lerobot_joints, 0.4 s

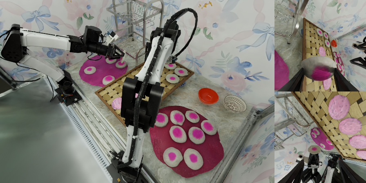R joints 28 111 116 -65 -31 77, 370 -11 255, 13 66 -74, -61 -53 -58, 78. L joints -13 64 39 0 20 -39, 338 165 200, 74 -54 -41, -14 -71 69, 65. Camera -20 -375 672, 41 46 -79, 74 -67 0
{"right_j1.pos": 27.9, "right_j2.pos": 111.0, "right_j3.pos": 116.5, "right_j4.pos": -65.1, "right_j5.pos": -31.3, "right_j6.pos": 77.3, "right_grip.pos": 84, "left_j1.pos": -12.6, "left_j2.pos": 63.8, "left_j3.pos": 38.5, "left_j4.pos": 0.0, "left_j5.pos": 20.2, "left_j6.pos": -38.6, "left_grip.pos": 70}

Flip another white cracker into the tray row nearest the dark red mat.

{"right_j1.pos": 29.9, "right_j2.pos": 114.3, "right_j3.pos": 126.7, "right_j4.pos": -76.7, "right_j5.pos": -48.9, "right_j6.pos": 91.5, "right_grip.pos": 85, "left_j1.pos": -19.0, "left_j2.pos": 63.9, "left_j3.pos": 32.5, "left_j4.pos": 29.8, "left_j5.pos": 31.5, "left_j6.pos": -62.9, "left_grip.pos": 58}
